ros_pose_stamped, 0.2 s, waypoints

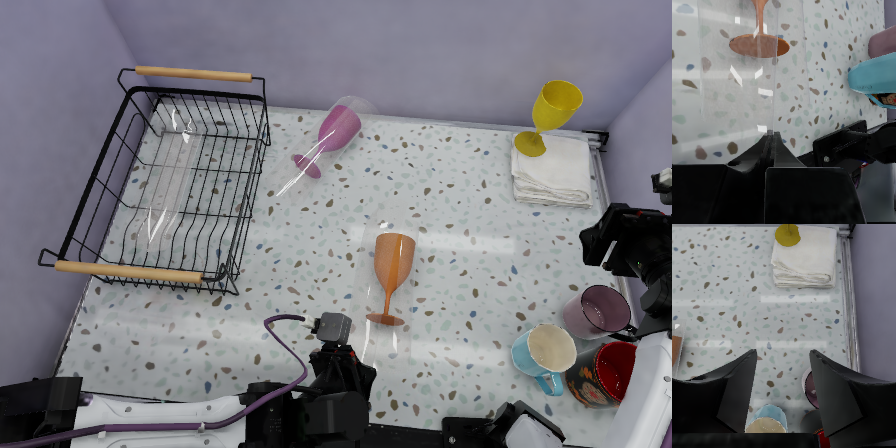R 290 -427 262, 85 -6 -52, -8 -100 -1, 56. L 105 -67 100, 64 -52 -57, -16 -82 55, 0. Camera 5 -14 867, 44 1 -90, 1 -100 0
right_pose: {position: {x: 0.2898, y: -0.4271, z: 0.2618}, orientation: {x: 0.870, y: -0.037, z: 0.491, w: 0.016}}
right_gripper: {position: 0.0563}
left_pose: {position: {x: 0.1048, y: -0.0673, z: 0.1000}, orientation: {x: 0.886, y: 0.027, z: 0.352, w: 0.302}}
left_gripper: {position: 0.0001}

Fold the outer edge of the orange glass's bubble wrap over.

right_pose: {position: {x: 0.2898, y: -0.4270, z: 0.2616}, orientation: {x: 0.870, y: -0.037, z: 0.491, w: 0.016}}
right_gripper: {position: 0.0564}
left_pose: {position: {x: 0.1068, y: -0.0568, z: 0.1177}, orientation: {x: 0.836, y: 0.083, z: 0.324, w: 0.435}}
left_gripper: {position: 0.0000}
